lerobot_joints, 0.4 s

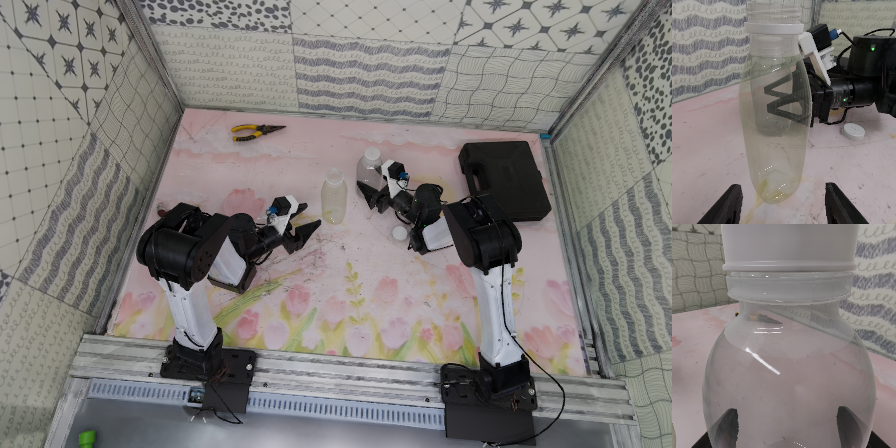R joints 20 139 64 75 -30 0, 491 -24 66, 63 77 -2, 77 -63 -1, 62. L joints -15 110 20 83 35 4, 344 118 98, 64 -76 -12, -76 -65 3, 52. Camera -98 26 920, 46 3 -89, 8 -100 1
{"right_j1.pos": 20.3, "right_j2.pos": 139.4, "right_j3.pos": 63.7, "right_j4.pos": 74.7, "right_j5.pos": -29.6, "right_j6.pos": -0.4, "right_grip.pos": 72, "left_j1.pos": -15.0, "left_j2.pos": 109.7, "left_j3.pos": 19.7, "left_j4.pos": 82.8, "left_j5.pos": 34.9, "left_j6.pos": 4.1, "left_grip.pos": 61}

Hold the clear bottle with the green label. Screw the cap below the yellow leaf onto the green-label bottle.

{"right_j1.pos": 20.2, "right_j2.pos": 139.4, "right_j3.pos": 63.7, "right_j4.pos": 74.7, "right_j5.pos": -29.6, "right_j6.pos": -0.4, "right_grip.pos": 25, "left_j1.pos": -14.7, "left_j2.pos": 109.7, "left_j3.pos": 20.0, "left_j4.pos": 84.6, "left_j5.pos": 35.8, "left_j6.pos": 4.2, "left_grip.pos": 60}
